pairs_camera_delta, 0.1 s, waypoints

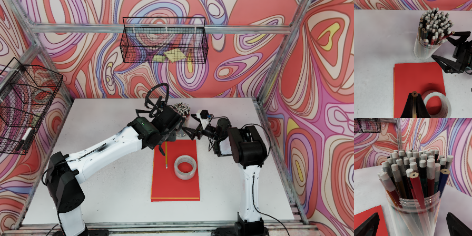R 58 20 998, -86 -38 33, 51 -64 58, 91. L -47 50 827, 8 -4 100, 100 0 -8, 4. Camera 894, 1 -64 -77

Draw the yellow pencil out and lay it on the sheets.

R: position x=+44 y=-2 z=-33 rotation rx=+1.1 ry=+0.0 rz=+0.1 grip=+1 | L: position x=-5 y=+53 z=+30 rotation rx=-16.4 ry=-1.4 rz=+3.6 grip=-4
